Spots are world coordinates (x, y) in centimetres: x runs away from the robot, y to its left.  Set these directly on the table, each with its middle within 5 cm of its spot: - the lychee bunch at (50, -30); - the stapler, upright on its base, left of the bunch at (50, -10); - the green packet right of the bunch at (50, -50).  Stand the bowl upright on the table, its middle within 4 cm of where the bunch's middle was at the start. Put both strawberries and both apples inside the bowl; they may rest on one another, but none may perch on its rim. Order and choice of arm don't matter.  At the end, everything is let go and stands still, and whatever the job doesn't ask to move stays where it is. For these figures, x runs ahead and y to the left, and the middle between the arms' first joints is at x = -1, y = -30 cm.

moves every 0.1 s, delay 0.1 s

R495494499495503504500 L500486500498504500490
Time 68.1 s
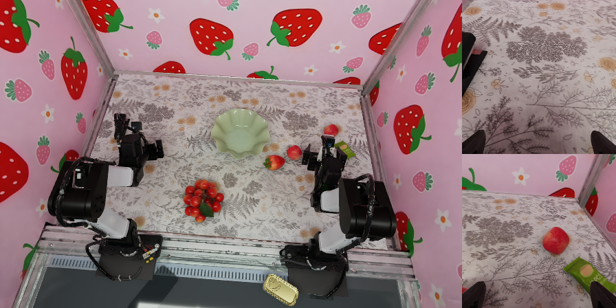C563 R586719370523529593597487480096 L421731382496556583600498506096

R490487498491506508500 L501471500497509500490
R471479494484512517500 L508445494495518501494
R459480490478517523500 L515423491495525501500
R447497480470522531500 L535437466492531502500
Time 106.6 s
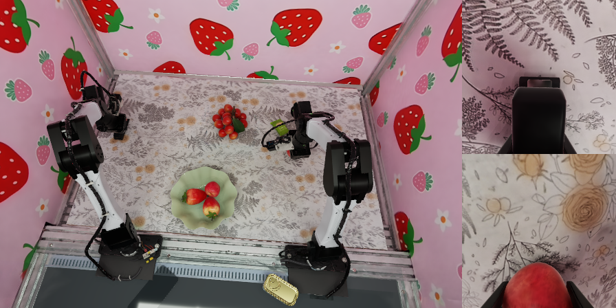C563 R562735372500600509491491599053 L389740403504595532600499491035

R457437473503487501506 L529464504500499500495
R440441465504483502500 L553458509500500501506
R433455455503481501500 L576459516503499501500
R433467451501482501500 L585460521505498501500
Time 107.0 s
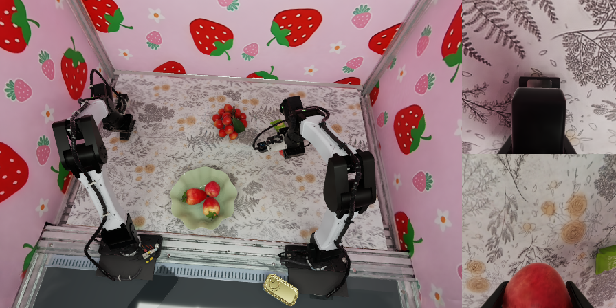C563 R545719364497599514473486595053 L404739402505597526599498487035

R436473450500484501500 L582462522507495501500
R438474451500485501500 L577465523507493501500
R438472453501485501500 L574469523507491501500
R437469455502485502500 L575475523506491501500
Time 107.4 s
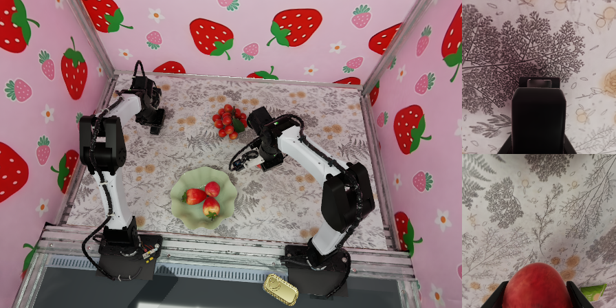C563 R523715348495599510453489587053 L434733407506596529599498484035

R435465458504485503500 L561498518503491501500
R435465459504486503500 L544518512501492502500
R435469458502486502500 L517525507500492502500
R436474457501486501500 L500520510502492502500
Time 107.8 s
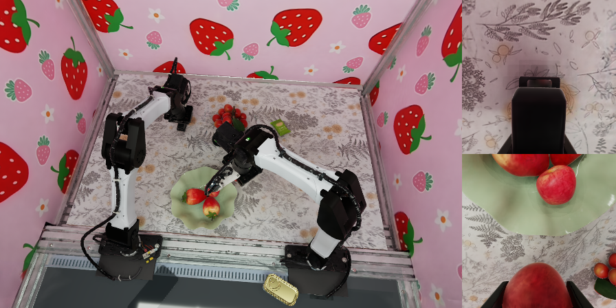C563 R501705334490599512436484575053 L456739408506596527599498484035

R437482456500485500500 L492503515505493501500
R437486455501483501500 L492496513506494501500
R444508460501482501500 L491497509504495501500
R450527465501480501500 L491497508503496501500
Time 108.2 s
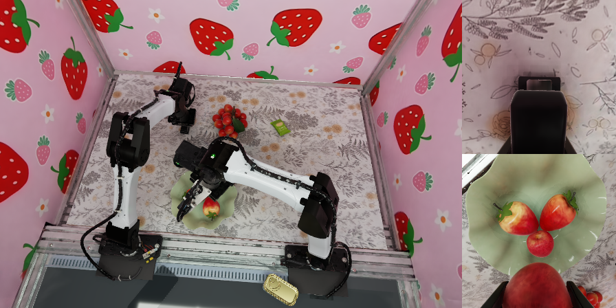C563 R479703320487599510422483560053 L456741410505596529599499487035

R465549476501483501500 L491497507503496502500
R473561486501484503500 L491497507503496502500
R482558493501489504500 L492497506502497501500
R481548498501493507500 L494497504
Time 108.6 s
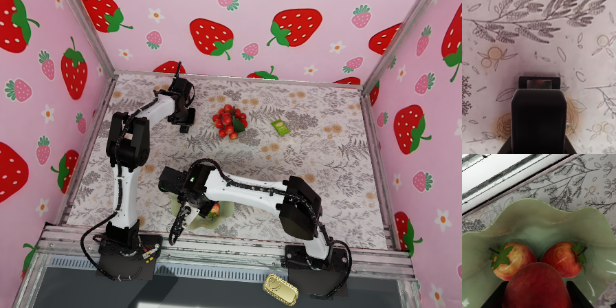C563 R475723313492599507413489548053 L454740411504595531599500489035

R478531499502495509500 L497498502
R481523499501497508500 L500498501
R488516497500497504500 L503498500
R489507496500498504500 L503498500
